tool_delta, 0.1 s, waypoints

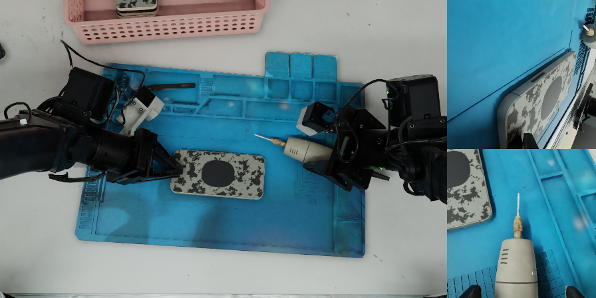R 148 815 280, -63 72 28, 36 -5 93, 59. L -76 838 250, 80 60 -8, 59 -80 -4, 0. Camera 859, 0 95 32, 100 0 0

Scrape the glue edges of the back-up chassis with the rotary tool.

R487497512504495505501 L504494502504501501500
